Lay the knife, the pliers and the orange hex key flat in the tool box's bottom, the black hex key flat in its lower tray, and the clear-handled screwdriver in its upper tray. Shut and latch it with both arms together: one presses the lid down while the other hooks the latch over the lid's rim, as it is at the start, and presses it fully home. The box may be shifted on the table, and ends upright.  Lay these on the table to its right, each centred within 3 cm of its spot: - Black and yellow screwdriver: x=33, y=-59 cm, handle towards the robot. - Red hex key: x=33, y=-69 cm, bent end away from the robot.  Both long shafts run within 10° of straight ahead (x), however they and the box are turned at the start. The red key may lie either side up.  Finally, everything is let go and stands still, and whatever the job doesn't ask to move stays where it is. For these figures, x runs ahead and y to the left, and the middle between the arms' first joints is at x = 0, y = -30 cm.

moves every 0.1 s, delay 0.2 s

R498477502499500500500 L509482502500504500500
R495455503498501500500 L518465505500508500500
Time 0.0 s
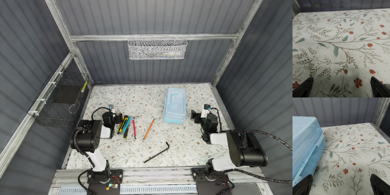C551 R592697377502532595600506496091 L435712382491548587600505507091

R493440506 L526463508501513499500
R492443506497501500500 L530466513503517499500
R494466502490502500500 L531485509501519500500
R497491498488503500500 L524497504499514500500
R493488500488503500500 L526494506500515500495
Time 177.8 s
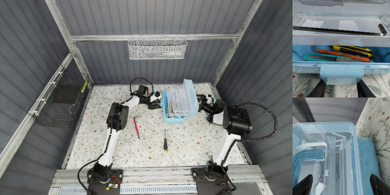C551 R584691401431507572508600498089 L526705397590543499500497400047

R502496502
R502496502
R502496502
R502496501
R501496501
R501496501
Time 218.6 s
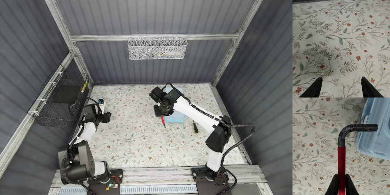C551 R524677358493596528598502520009 L426694371509569572599499489061

R530493511504502502491
R537496510503502502491
R529495510503502502491
R530494511503502502491
R531495511503501502491
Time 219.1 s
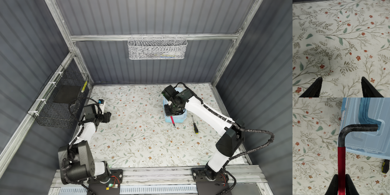C551 R539676359494596528599502515009 L426694371509569572599499489061

R538497509502501501491
R530496510503501501491
R530495510503501501491
R532496510503501501491
R538498509
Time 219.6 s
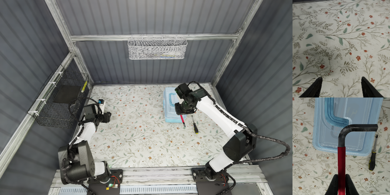C551 R552676360495596528599502512009 L426694371509569572599499489061

R531497510503501500491
R530496509503500500491
R532497510503500500491
R540499509502501500491
R533498509
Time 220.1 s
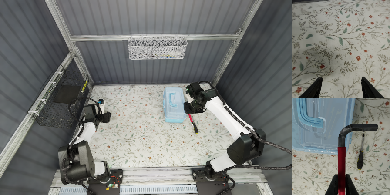C551 R566676361495596528599502510009 L426694371509569572599499489061

R531501509
R532505508502499500491
R538508509502500500491
R532505510
R528510511504500500491
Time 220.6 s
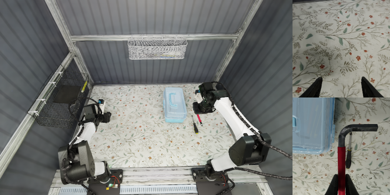C551 R580677362497596527600502506009 L426694371509569572599499489061

R527516511504499500491
R532522511503500500491
R527515512504500500491
R522519514505500500491
R519527514504499500491
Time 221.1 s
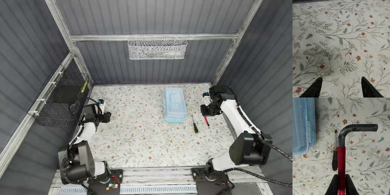C551 R595685361499597525600501502009 L426694371509569572599499489061

R521536512503500501491
R519528513503500500491
R519530516504500500491
R518533517505500500491
R519540515504500501491
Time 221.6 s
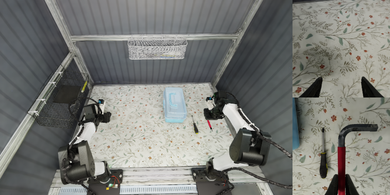C551 R601695361499597526600500502009 L426694371509569572599499489061

R517532513
R511528515504500500491
R507524515505500500491
R506526513504500500491
R506525511
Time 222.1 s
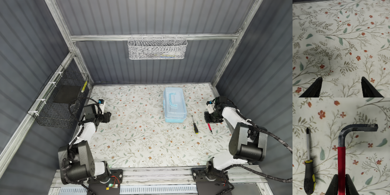C551 R606707362499596527600501502009 L426694371509569572599499489061

R506521511
R506514511
R505512510
R505512509
R504514507
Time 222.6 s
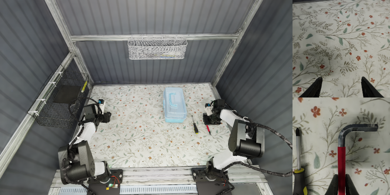C551 R606714363499596528600500503010 L426694371509569572599499489061

R504516506
R504516506
R504514506
R504511506
R504508506
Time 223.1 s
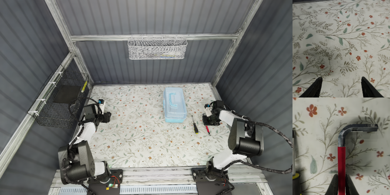C551 R606718363499596529600500503010 L426694371509569572599499489061

R503507506
R503507505
R503507505
R503505504
R502502503
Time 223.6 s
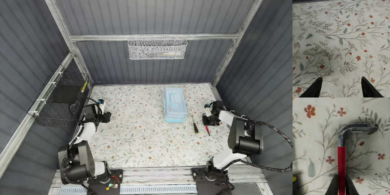C551 R607719364499596529600500502010 L426694371509569572599499489061

R501499503
R500499502
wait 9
R500499501500500500518
R500499501500500500518
R500499500500500500515
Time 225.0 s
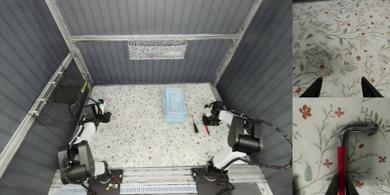C551 R607720365499596529600501502012 L426694371509569572599499489061

R500501498
R500502497
R499502497
R499502497
R500502497
R500485497
R500467497
R498450492500500500510
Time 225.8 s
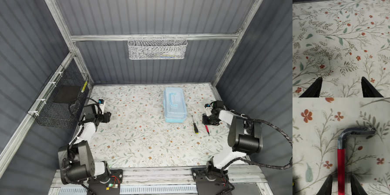C551 R607719365499595530600501502026 L426694371509569572599499489061

R497437487502500500510
R492439468501500500532
R487446452500500501528
R484452440498500501540
R483455436498500501528
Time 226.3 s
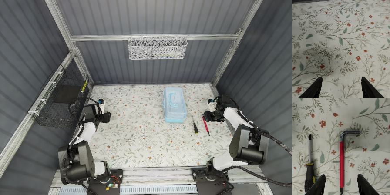C551 R606698361499594534600500502062 L426694371509569572599499489061

R487475450496500502515
R492493467494501502500
R496506483493501502500
R498507490495501502500
R499505493497500501500
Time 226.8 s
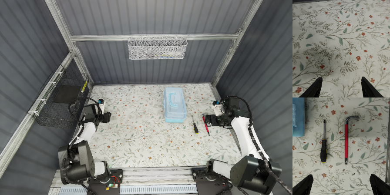C551 R602685347499593536600500502089 L426694371509569572599499489061

R499503495
R499503496
R499502497
R500501498
hold
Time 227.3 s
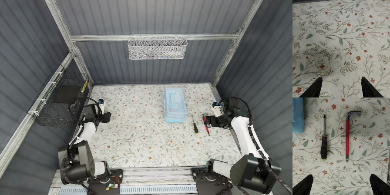C551 R602686346498594533600501502089 L426694371509569572599499489061

hold
hold
hold
hold
hold
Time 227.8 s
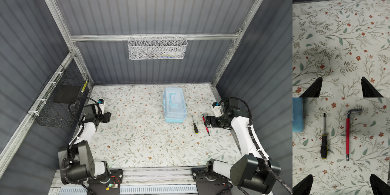C551 R602686345498595532600501502089 L426694371509569572599499489061

hold
hold
hold
hold
hold
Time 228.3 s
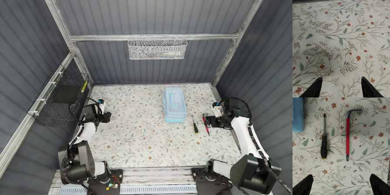C551 R602686345498595533600501502089 L426694371509569572599499489061

hold
hold
hold
hold
hold
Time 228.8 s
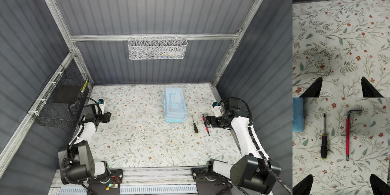C551 R602686345498595533600501502089 L426694371509569572599499489061

done
